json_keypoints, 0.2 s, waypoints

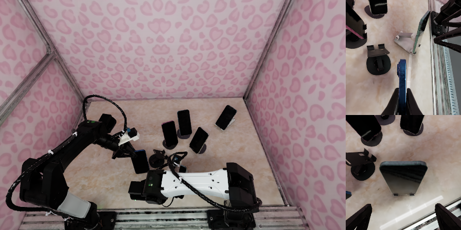R 132 -57 151, 54 -24 -80, -42 -91 -1, 90. L 240 120 168, -15 -75 -64, -93 -11 34, 8. Camera -120 -64 882, 64 1 -77, -1 -100 -2
{"right": {"points": [66.7, -28.2, 247.6, 154.7, -7.2, 151.5, 108.9, -107.2, 150.6]}, "left": {"points": [257.6, 210.4, 244.5, 226.8, 118.6, 172.3, 252.7, 121.5, 162.9]}}

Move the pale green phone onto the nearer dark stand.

{"right": {"points": [66.7, -28.2, 247.6, 154.8, -6.9, 151.5, 108.7, -107.5, 150.6]}, "left": {"points": [253.6, 208.7, 254.7, 222.9, 113.1, 188.4, 241.5, 114.3, 181.0]}}
